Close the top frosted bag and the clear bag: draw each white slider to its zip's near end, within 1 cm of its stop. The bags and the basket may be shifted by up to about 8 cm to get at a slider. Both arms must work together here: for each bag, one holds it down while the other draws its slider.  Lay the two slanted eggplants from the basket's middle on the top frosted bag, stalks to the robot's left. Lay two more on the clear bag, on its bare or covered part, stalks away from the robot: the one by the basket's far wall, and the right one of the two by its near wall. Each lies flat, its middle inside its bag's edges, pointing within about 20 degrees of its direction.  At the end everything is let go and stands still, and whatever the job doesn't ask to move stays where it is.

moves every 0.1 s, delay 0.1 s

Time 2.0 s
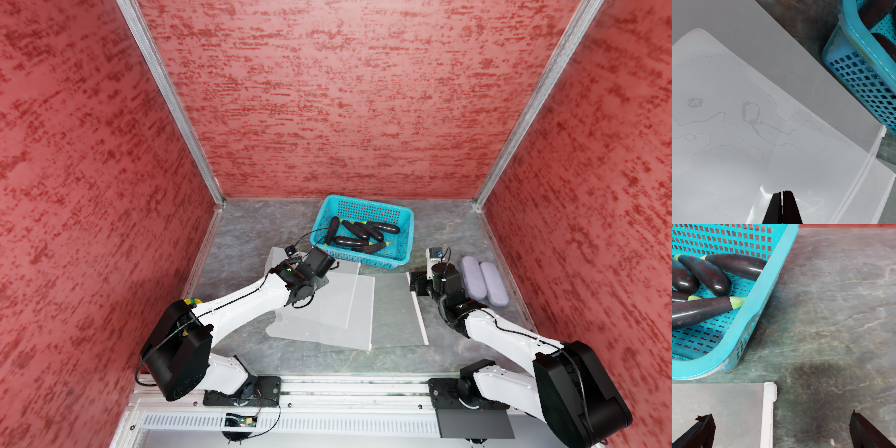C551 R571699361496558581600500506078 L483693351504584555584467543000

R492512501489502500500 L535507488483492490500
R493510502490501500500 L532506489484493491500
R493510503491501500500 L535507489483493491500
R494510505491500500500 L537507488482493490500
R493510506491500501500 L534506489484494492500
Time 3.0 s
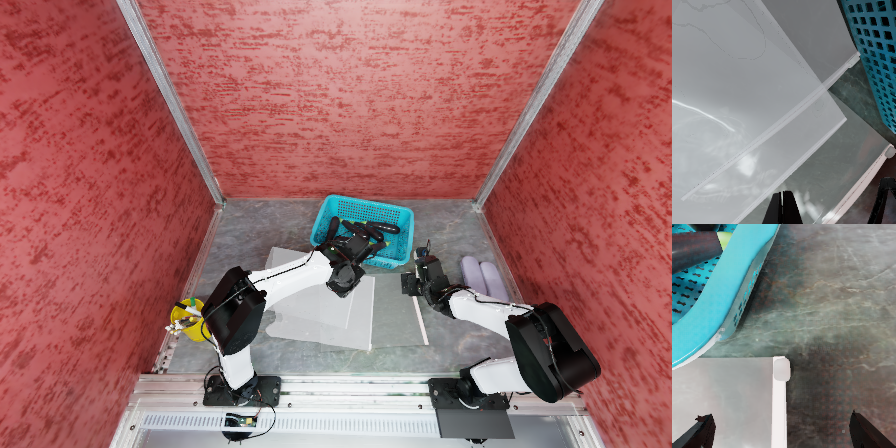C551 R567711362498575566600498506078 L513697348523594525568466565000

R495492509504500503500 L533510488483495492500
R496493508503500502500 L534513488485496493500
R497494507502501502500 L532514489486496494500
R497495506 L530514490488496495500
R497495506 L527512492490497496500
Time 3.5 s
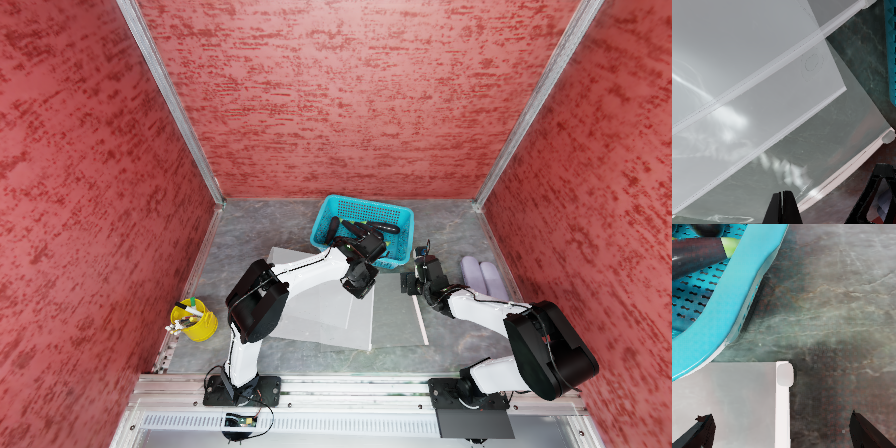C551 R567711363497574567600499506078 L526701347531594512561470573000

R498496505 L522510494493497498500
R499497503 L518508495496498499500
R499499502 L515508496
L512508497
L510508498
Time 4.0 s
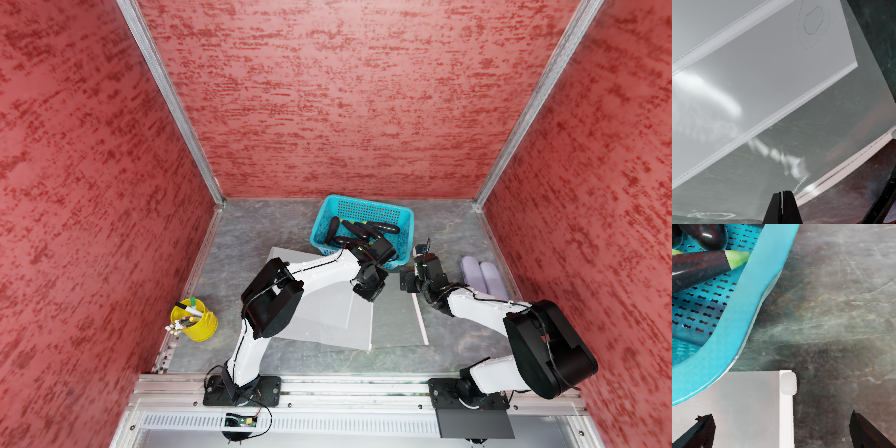C551 R566709364496573568600500505078 L533705345534594507559473576000

L510508499
L509507499
L510507499
L507506498
L504505498
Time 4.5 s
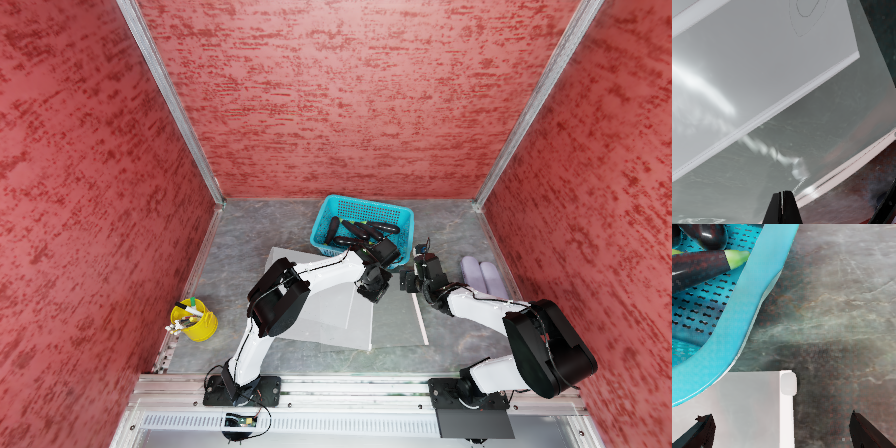C551 R566709364496573568600500505078 L537706345534594507559473576000

L502504498
L502504499
L501504499
L501504499
L501503498
L500502498
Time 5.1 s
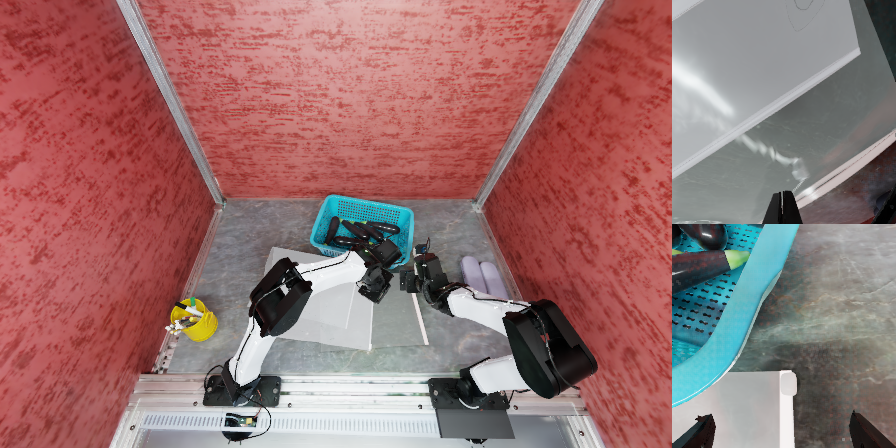C551 R566709364496573568600500505078 L538707345534594507558473577000

L499501498
L498500499
L498501499
hold
hold
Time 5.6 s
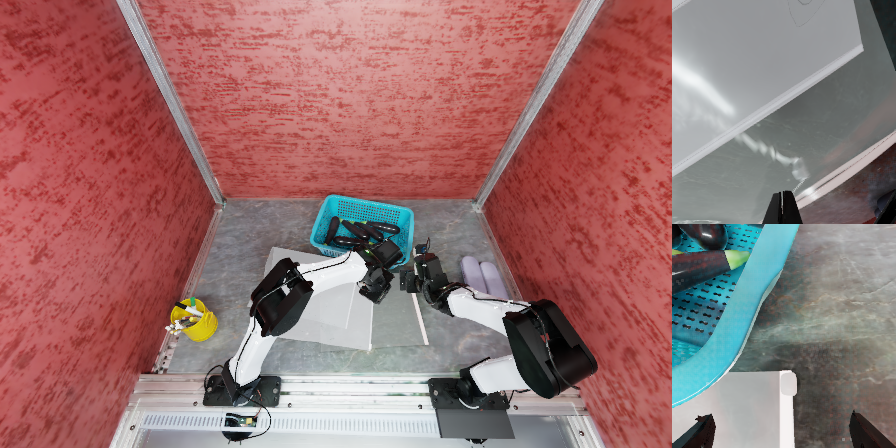C551 R566709364496573568600500505078 L538707345534594506558474577000

hold
hold
hold
hold
R502506506500500500460 L501510500
R503512512500499500460 L503519501
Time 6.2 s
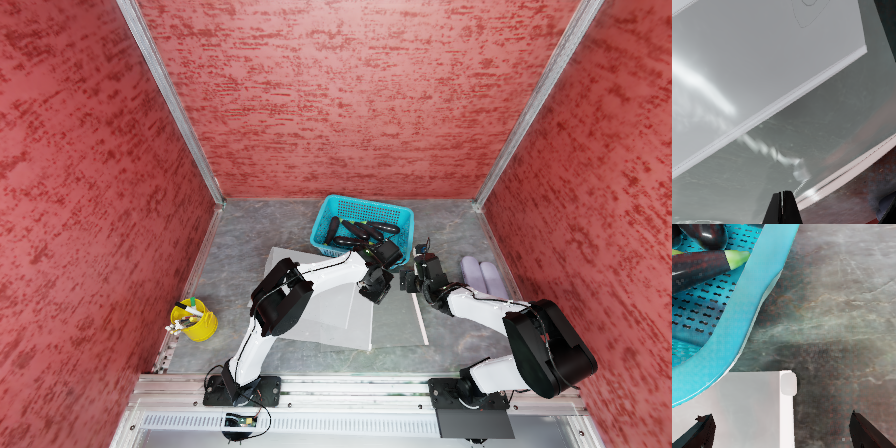C551 R566710364496573568600500505069 L538708345533594506558474577000

R505518517501499500477 L504525501
R505517519 L504526500
R502512519503498500500 L503522499
R500507516503498500500 L503516500
R499505513504498500500 L503514500
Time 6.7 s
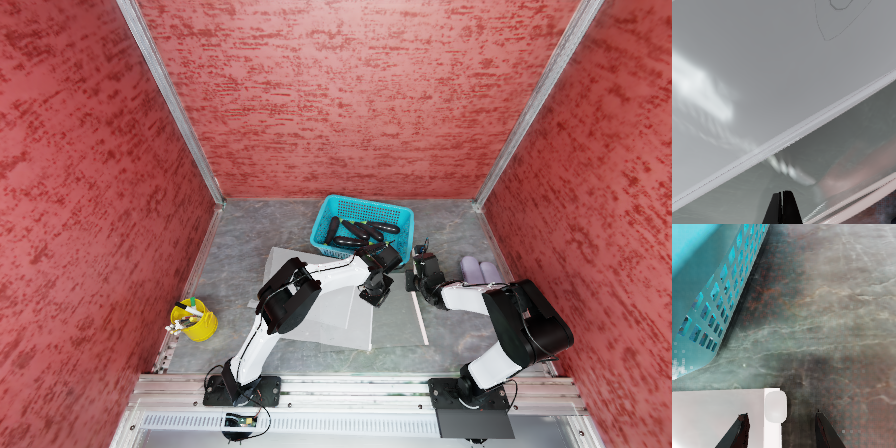C551 R568718369497575566600500504037 L538715345532595505559476577000

R500503508503498500500 L502511500
R501505505 L500511499
R502505503 L499512498
R501507501 L498512498
R502505500 L497512497
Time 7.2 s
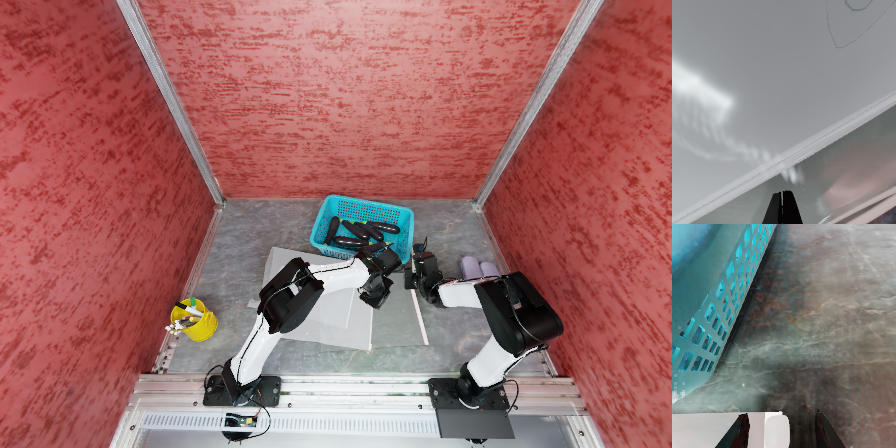C551 R567720372496573568600501505037 L539718345533594506558475577000

R502504499 L497512497
R502503498 L495513496
R502503497 L493513495
R503504497 L492513494
R503504496 L492513494
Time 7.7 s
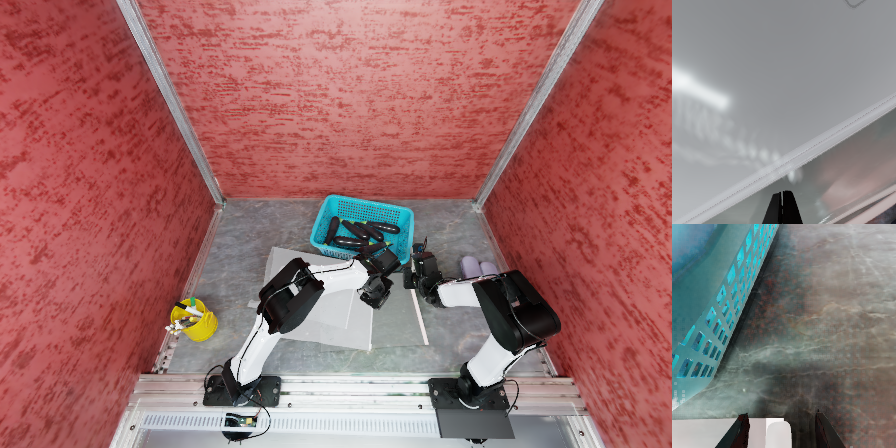C551 R567720373495572569600501506037 L540719345536593507558472577000

R503504496 L492513494
R502504496 L492513494
R502504495 L492513494498500503500
R501504496 L492513494498500503500
R501502498 L492513494498500503500
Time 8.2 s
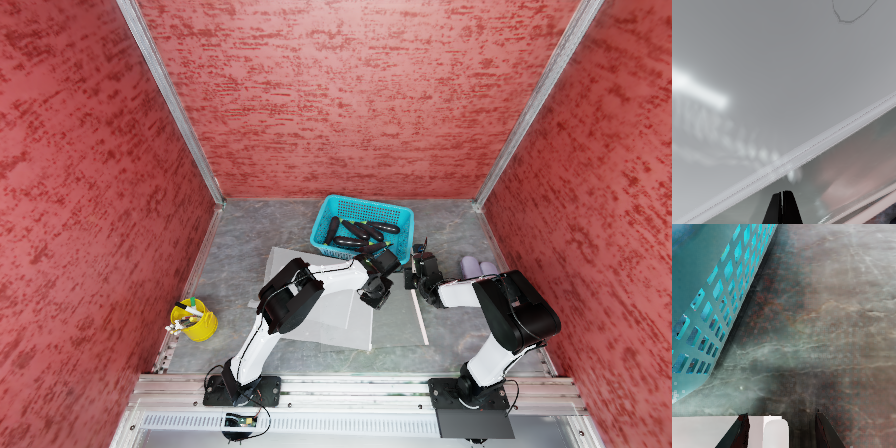C551 R568720372495573568600500506037 L540719345536593507558471577000

L492512494498500503500
L492513494498500503500
L492513494498500503500
L492513494498500503500
L492513494498500503500
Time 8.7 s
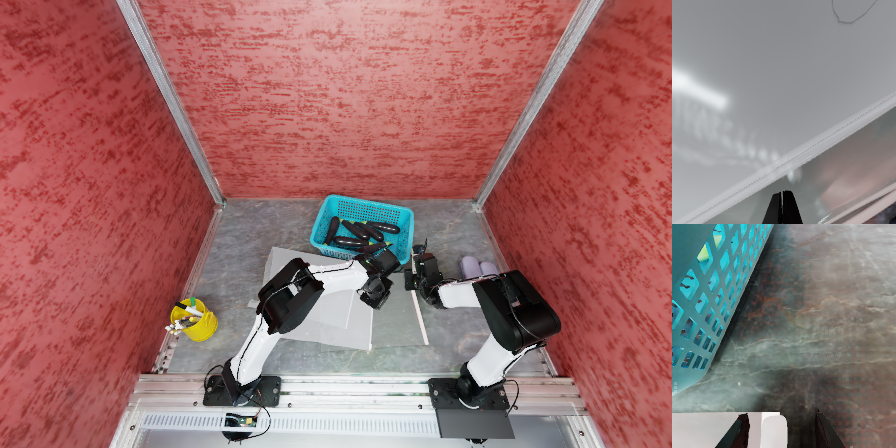C551 R568721372496573568600500506037 L540719345537593508557471577000

R500500500500501500463 L492513494498500503500
R500500500500501500463 L492513494498500503500
R500500500500501500485 L492513494498500503500
L490513493497500504500
L490513494497500504500
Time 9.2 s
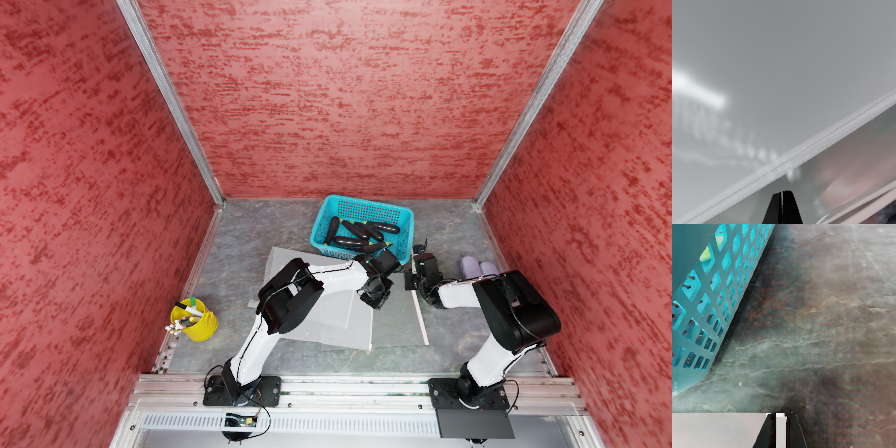C551 R568721372495573568600500507005 L540719346537592508557470576000

L490513493497500504500
R501500488498500500496 L490513493497500504500
R502500475497501500496 L490513494497500504500
R504501461495501500496 L490513494497500504500
R504501452493500500496 L490513494498500505500
R502501449492499500496 L489513495498500505500
R502501448491499500496 L489512496499499505500
R501501448491499500496 L488512497499499505500
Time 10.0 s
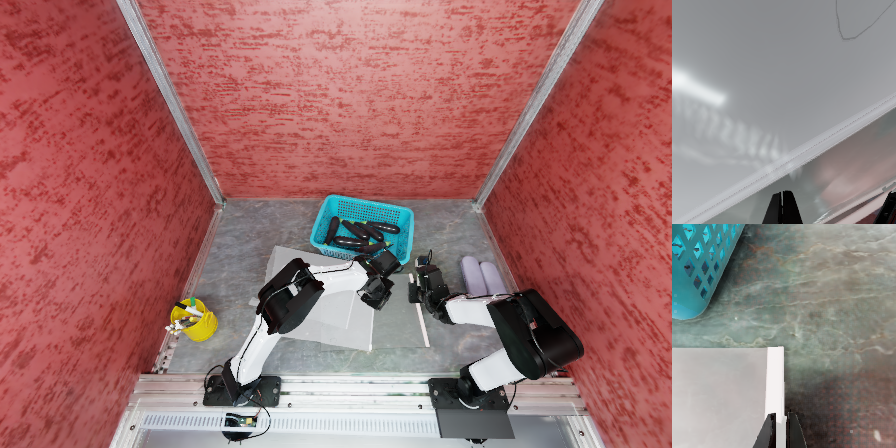C551 R570721358497576565600500504005 L541719345539592507557470576000

R501501449491499500496 L488512497499499506500
R501501449492499500496 L488512498499499506500
R501501450492499500496 L488512498499499506500
R501502449491499500496 L488512498499499506500
R502502450491499500496 L488513498499499506500
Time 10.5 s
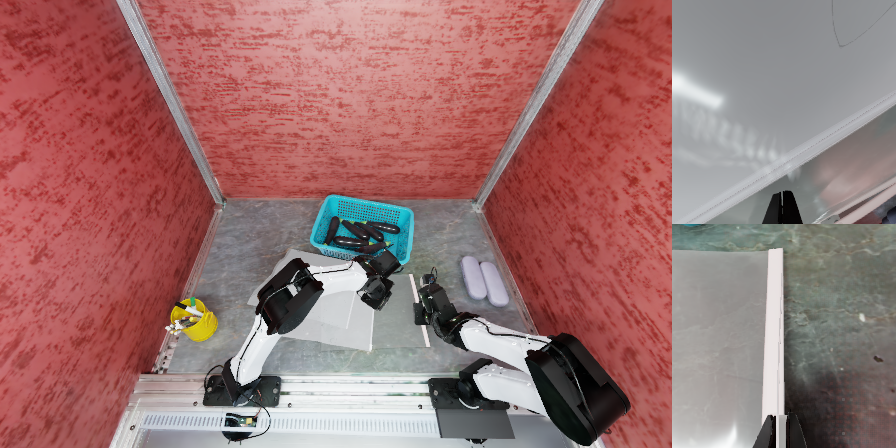C551 R571720339497581559600500504005 L541718345540591507557469576000

R502503463492499499496 L488513498499499506500
R502504465492499499496 L488514498498499506500
R501505466491499499496 L488515498498499506500
R502505464492499500496 L488514498498499506500
R502505470492499500496 L488514497498499506500
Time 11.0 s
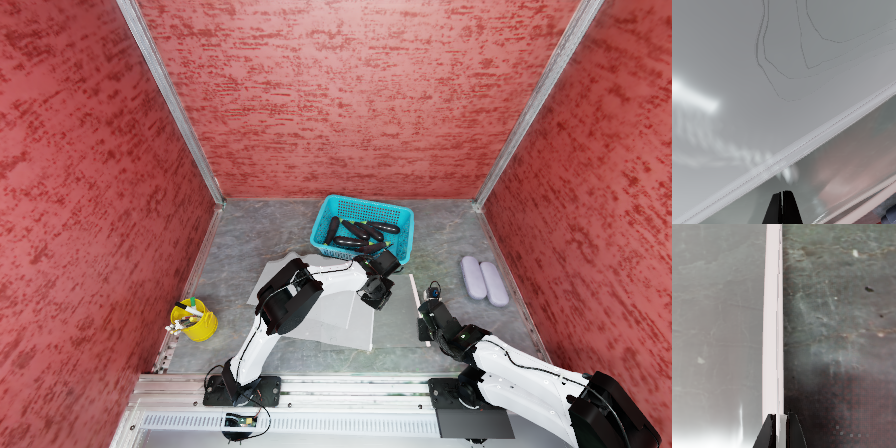C551 R571720327498583556600499504005 L541718345540591507557469576000

R502506474493499500496 L488515497498499506500
R501505477493499500496 L488514497499499506500
R501505478494499500496 L488515497498499506500
R502505479494499500496 L488514497498499506500
R502505481494499500496 L488514497498499506500
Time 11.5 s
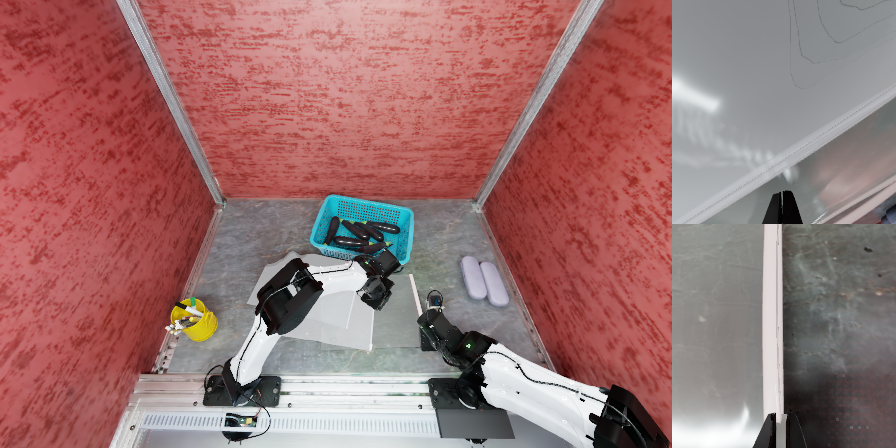C551 R571720321499585553600499504005 L541718345540591507557469576000

R502505481494499500496 L489514497499499506500
R501504482494499500496 L488514497498499507500
R500504484495499501496 L488514497498499507500
R500504487495499501496 L488514498498499506500
R500504489495499501496 L488514498498499506500
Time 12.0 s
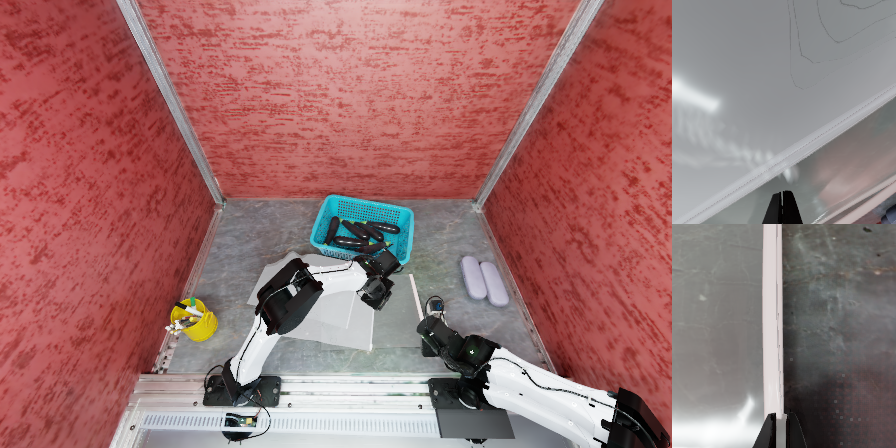C551 R572719317498585552600499504005 L541718345540591507557469576000

R500504491495498501496 L488514498498499506500
R500503491495498501496 L488514497498499507500
R500503492495498501496 L489514497499499506500
R499503492496498501496 L489514497499499506500
R499503492496498501496 L488513497498499506500
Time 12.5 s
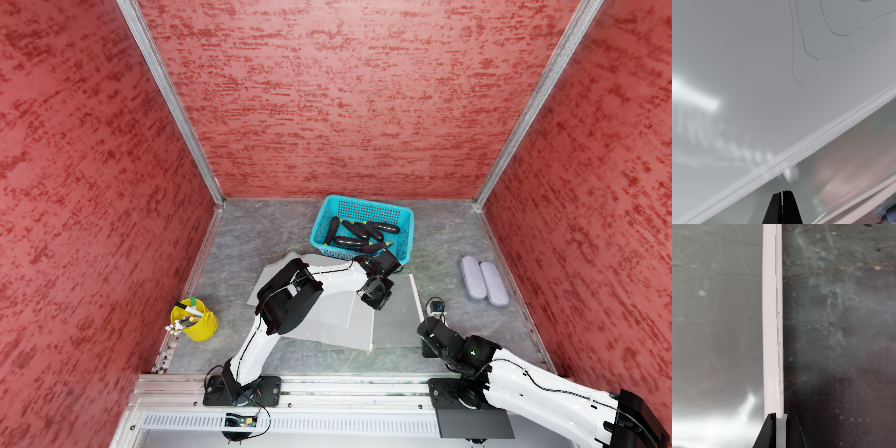C551 R572720316498586552600500504005 L541718345540591507557469576000

R499503493496499501496 L488513498498499506500
R499503494497499500496 L488513497498499506500
R499503495497499500496 L489513497499499506500
R499503496497499500496 L489513497499499506500
R499502496 L489513497499499506500
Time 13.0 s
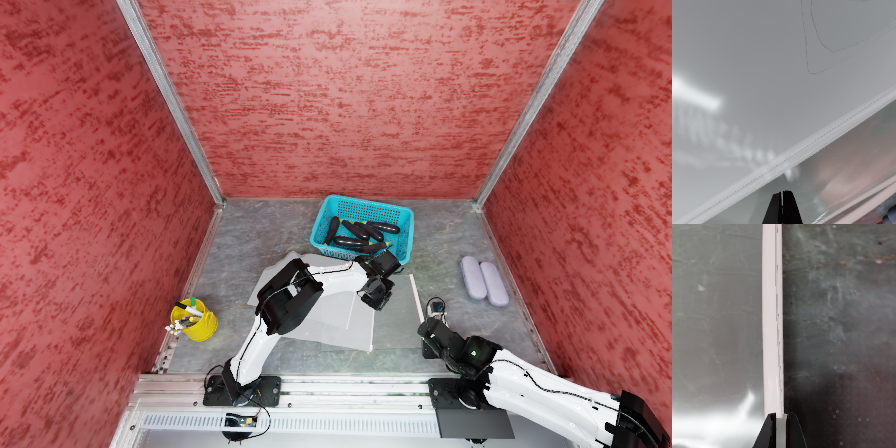C551 R572720316498586551600501504005 L541718344540591507558469576000

R499502497 L489513497499499506500
R499501498 L489513498499499506500
L489513498499499506500
L489512499499499506500
L489512499499499506500
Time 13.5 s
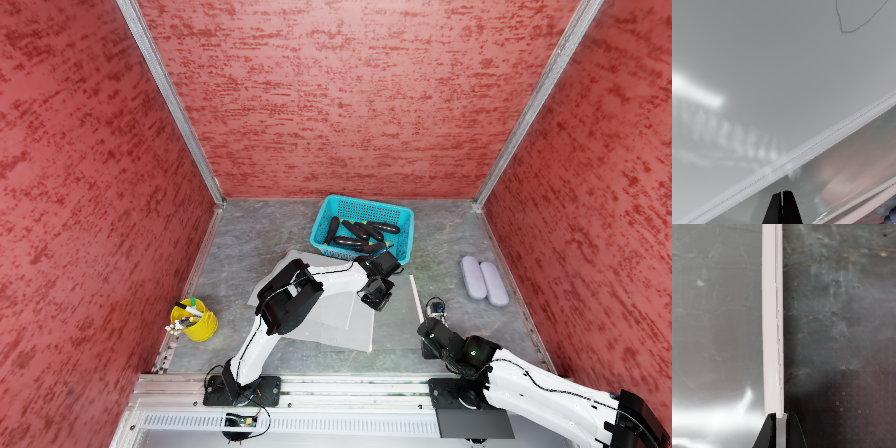C551 R572720315497587549600501504005 L541718344540592507558470576000

L490512499499499506500
L490512500499499505500
L490512500499499505500
L490512500499499505500
L490512500499499505500
L490512500499499505500
R500499502 L490512500499499505500
L490512500499499505500
R500499501 L490512500499499505500
R500499501501499500532 L495497501501499501500
R500500501500500500532 L500483502502500497500
R501499503501502500522 L504475503503500495500
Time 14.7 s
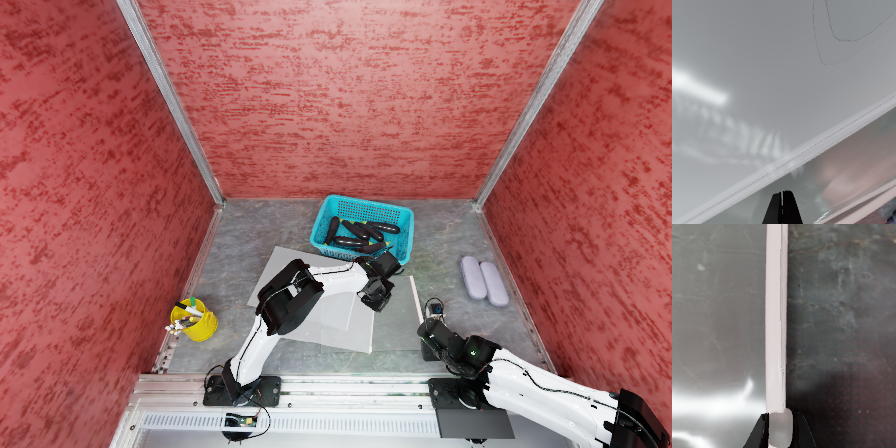C551 R571721313496589546600501507024 L541719343539592506558470576000

R502498506503505501500 L505460504505500492500
R502498506503505501500 L507446506507500490500
R501498506503505501500 L509432508509500487500
R501498506503505501500 L514434511510500486500
R501498506503504501500 L504434516511500485500
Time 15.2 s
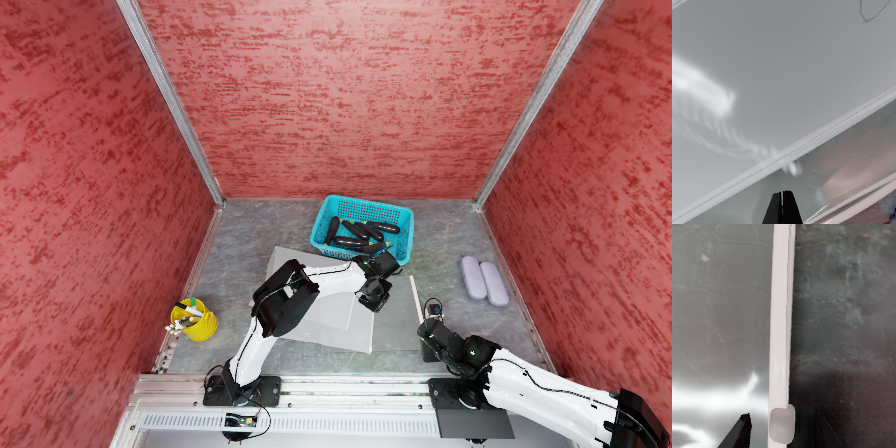C551 R571721313496589545600501508035 L539715342538592506558471576000

R501498505503503501500 L490438520510500486500
R501498503502502501500 L484443521509500488500
R500492505 L479450524508501490500
R500486507 L477458521506502493500
R499481509 L471468517504503496500
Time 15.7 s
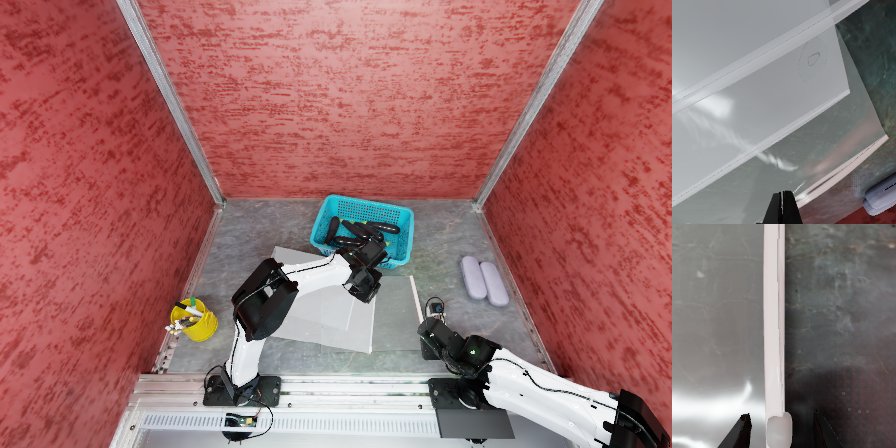C551 R572720315497588548600502504035 L530706347540591511555466577000

R498485505 L482470513504504495500
R498486503499496498500 L481470513504504495500
R499486501498497497500 L480469514504505495500
R499481504499498498500 L473470516504504496500
R499485503499498498500 L481469516505503495500
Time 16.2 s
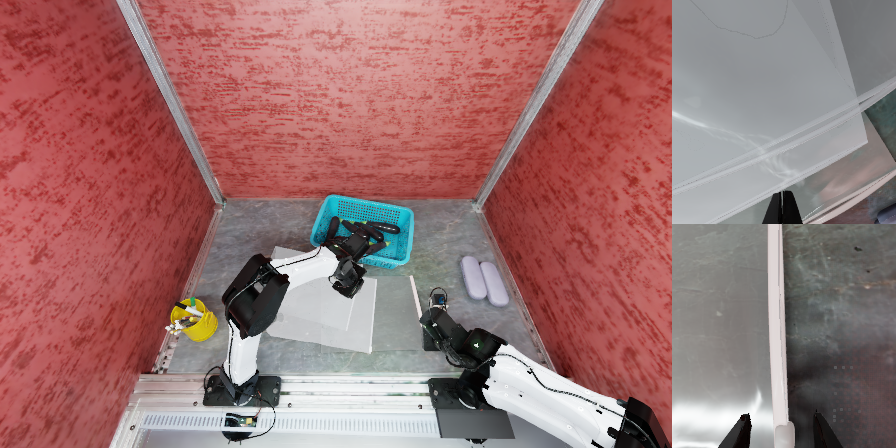C551 R571713319497586551600503501035 L516708350533594507557475578000

R498488504499498497500 L480471515505504496500
R496489506499498496500 L478472514505505496500
R493486510501499497500 L471474517505504497500
R494488508 L479472516506503496500
R490491509503500498500 L479473517506503496500
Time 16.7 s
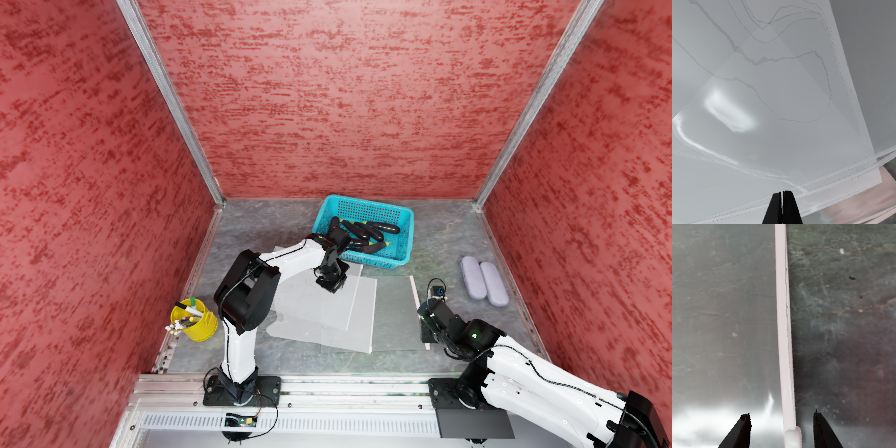C551 R569707322499586552600502500035 L502710354526596502558482580000

R486494512503501499500 L478474517506504497500
R480493516504501499500 L471476519505504499500
R483493514504502501500 L478475519506503498500
R481493515506502502500 L481484518507503497500
R479494516506502502500 L482493519508504496500
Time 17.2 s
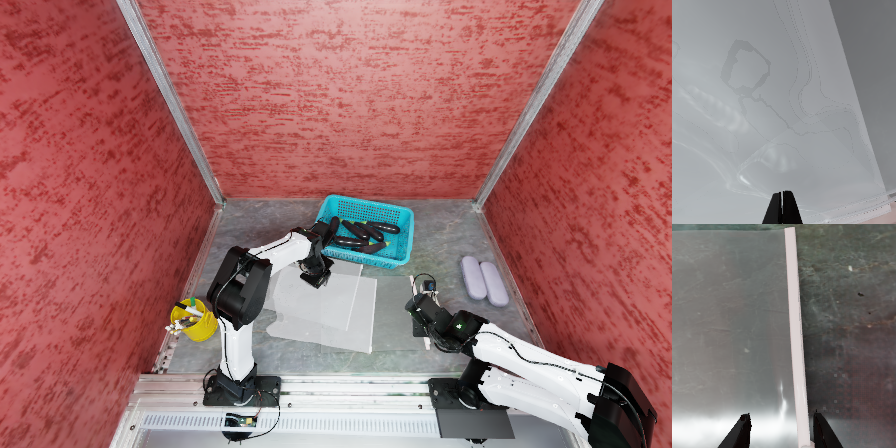C551 R565707326503585552600497498035 L489711357522598498559488580000

R477495517506502502500 L480500520508504496500
R472495521507503502500 L486508521509503495500
R469495524508504502500 L497513522510503495500
R465495527509505502540 L507512520510503494500
R464495527509505502540 L510507521511503494500
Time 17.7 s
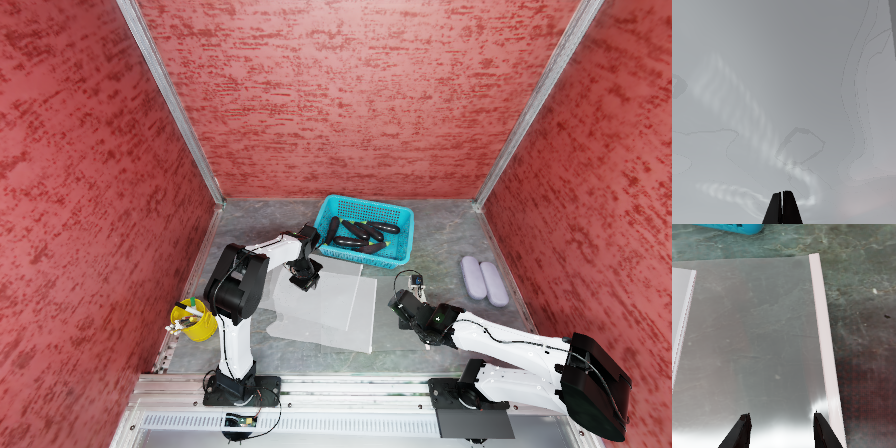C551 R556707333506582557600496495044 L480718357520598495560492580000

R465494527510505502521 L511510521511502494500
R465495527510505501500 L511516521510502494500
R466495526509505501500 L508510513510502495500
R467496525509505501500 L506504504509502495500
R468496525509505500500 L503503494509502496500
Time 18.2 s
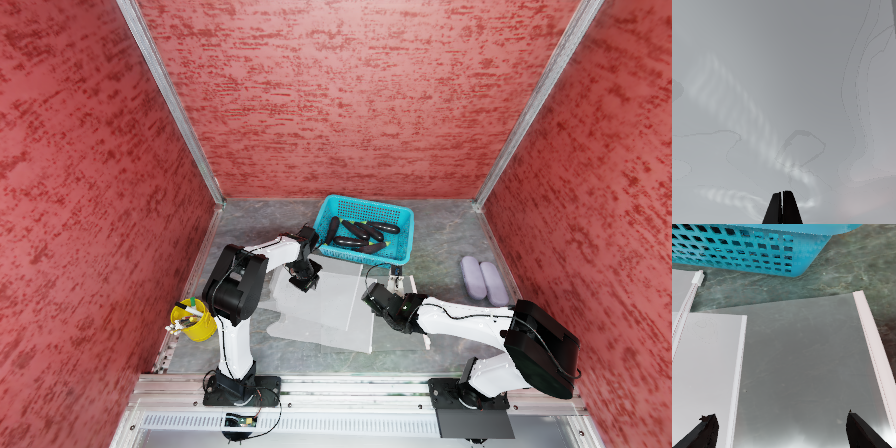C551 R542707343509576564599498488074 L480718357522597498560488579000

R468498524508505500500 L500504483507502497500
R469501524508505499500 L498503474504502498500
R471503524508505499500 L495503464
R474507524508505498500 L493503459497501501500
R476511523507505498500 L491503459496500502500
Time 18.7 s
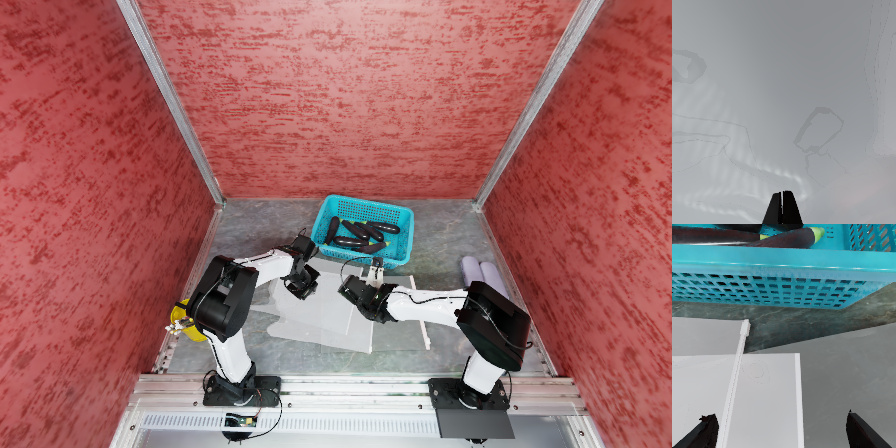C551 R529708353513570570598499482074 L480718352527596508560476577000

R484508516505503498500 L492502468496500502500
R488510514504502499500 L494503477495500502500
R490509512503501499500 L495503485496500502500
R489511513 L496502487496500502500
R491510510 L496502487496500502500
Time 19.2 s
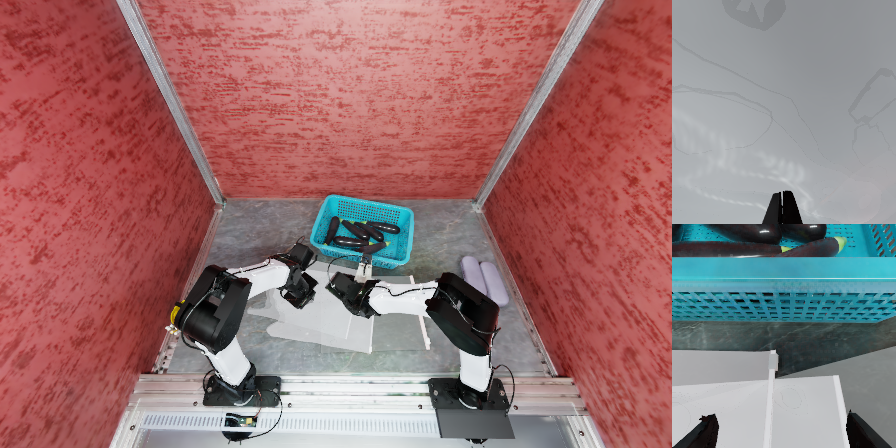C551 R522712360516566573598500478074 L479718345527596508560476576000

R496506506 L496504491496500502500
R499503504 L497505494496500502500
R501502502 L497506497496500502500
R501503501 L498507499496500502500
R502503501500500497500 L498508502497500502500
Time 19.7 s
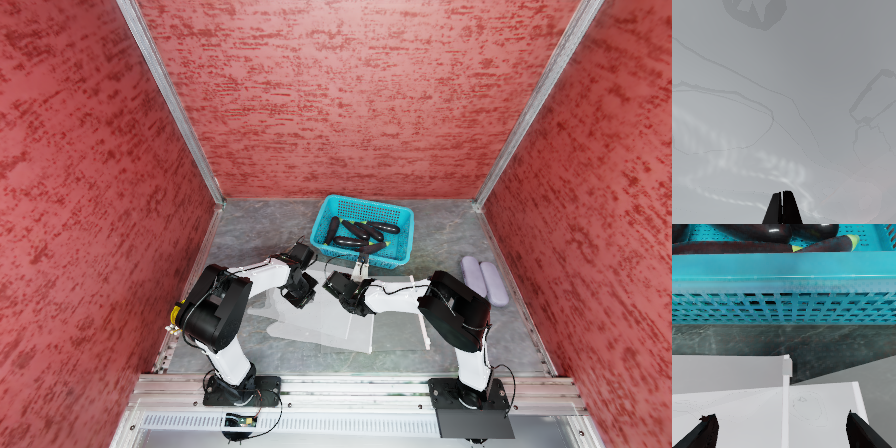C551 R520713362515566574598502478074 L479718346527596507560478577000

R502503501500500497500 L499509504
R501503501 L499510504
R501502500 L499510503
L499510503
L499510503
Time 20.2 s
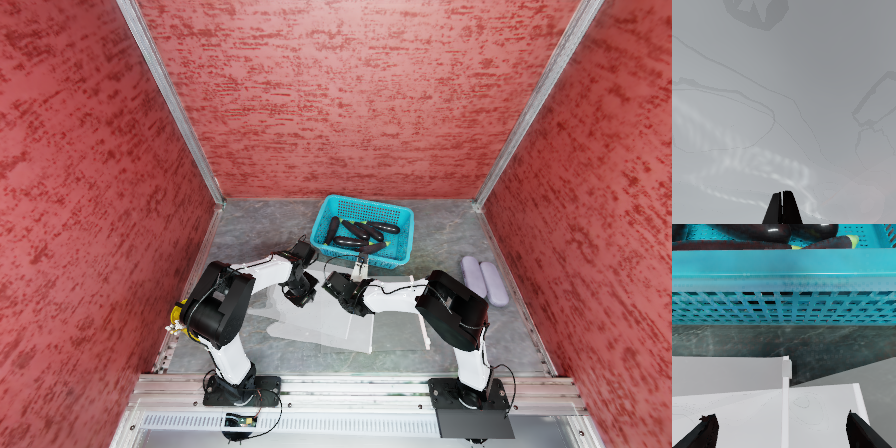C551 R520714362517565574597501478074 L479718346525597504560481578000

L499510503
L499509503
L499510503
L499510503
L499510503
L499510503
L499510503
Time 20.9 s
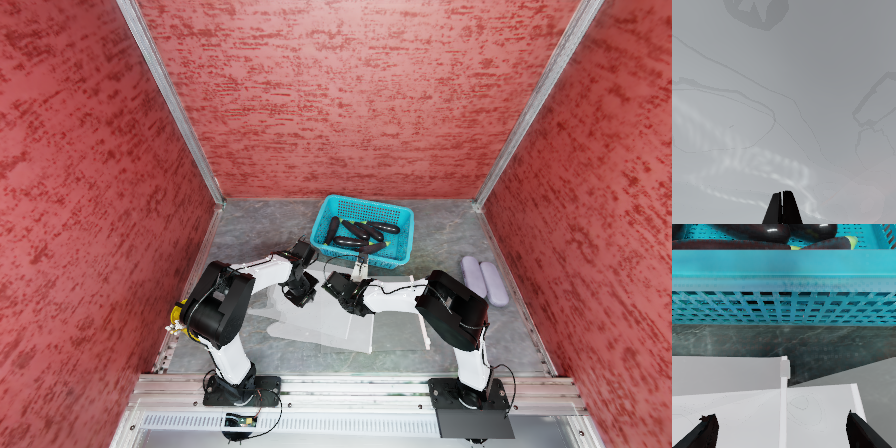C551 R521714362517565574598500478074 L479718346525597503560481578000

L499509503
L499510503
L499510503
R502503509501501500460 L499510503
R505506517502502499460 L499510503
R507507523503502500474 L499510503
R506506524503502500494 L499509503
R502503521504501501500 L499510503
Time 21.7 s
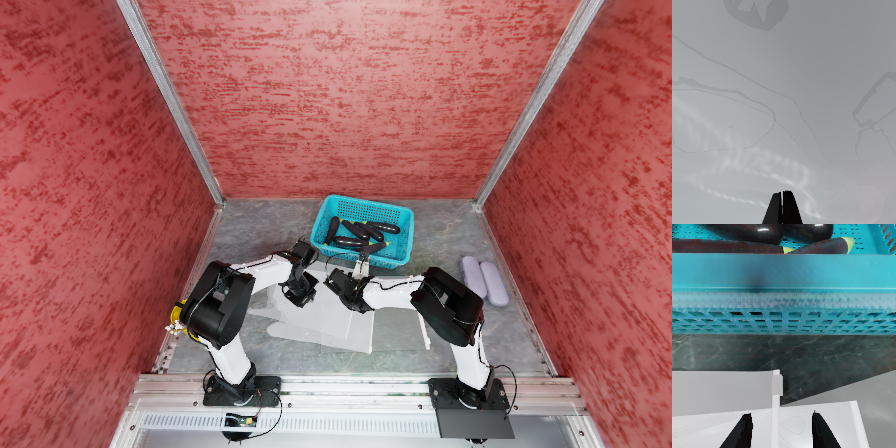C551 R523716366520565573597497476032 L479718346525597503560481578000

R499501518504500502500 L499510503
R498501514503500502500 L499509503
R498502511503500502500 L499510503
R498504510502500502500 L500510503
R497505507502499502500 L499510503
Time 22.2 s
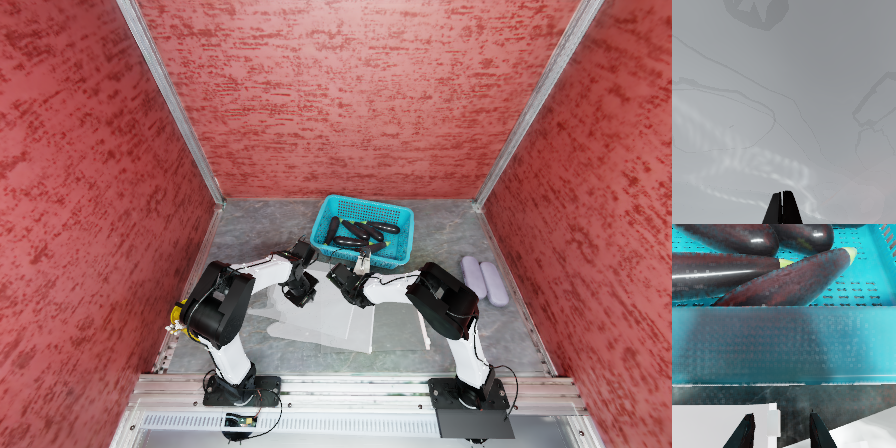C551 R525718371522563574597497475030 L479718346525597503560481578000

R498506506502500502500 L499510503
R497505505502500503500 L499510503
R498504503 L499509503
R499504501 L499510503
R499504501 L499510503
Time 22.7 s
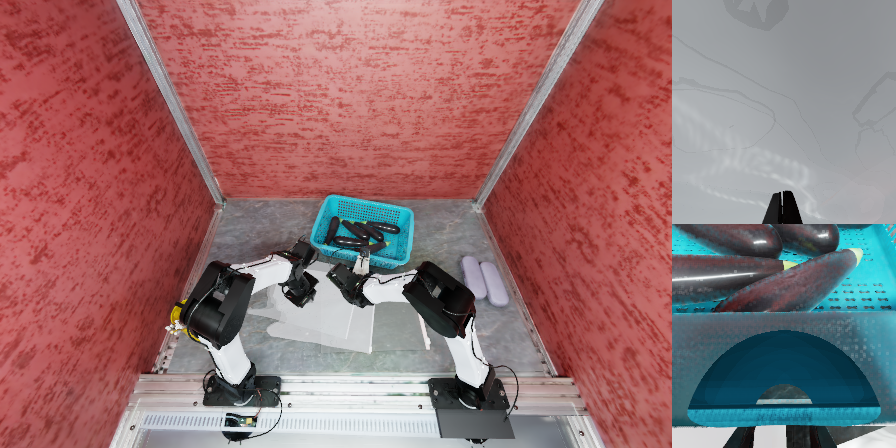C551 R524720373521562576597498475030 L479718346525597503560481578000

R500504500 L499510503
R500504500 L499509503
R500504500 L499510503
R500504499 L499510503
R501504498 L499509503
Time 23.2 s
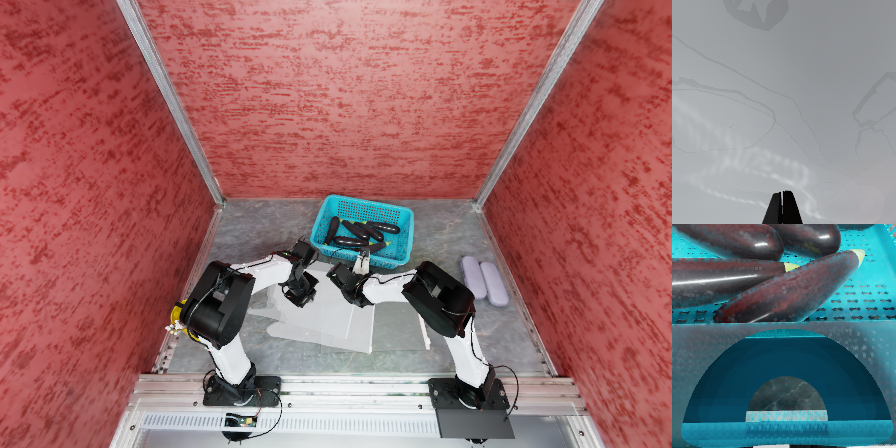C551 R524720374521561576597500474030 L479718346525597503560481578000

R501504498 L499510503
R501504497 L499510503
R501504497 L499510503
R501504497 L499509503
R501503497 L499510503
